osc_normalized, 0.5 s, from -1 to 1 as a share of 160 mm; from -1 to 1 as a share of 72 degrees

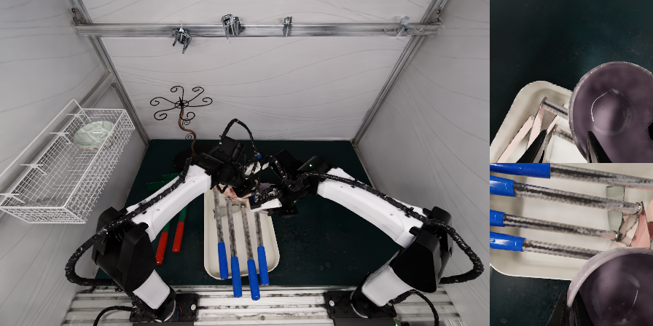R 240 -31 183, -3 38 -92, 97 21 6, 7. L 332 26 205, 24 -57 -78, -89 -45 5, 38. Camera -58 61 794, 64 -1 -77, -2 -100 0

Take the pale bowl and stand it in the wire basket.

[0.000, 0.000, 0.002, 0.002, 0.004, 0.001, 1.00, -0.004, -0.028, -0.092, 0.007, 0.007, -0.004, 0.19]
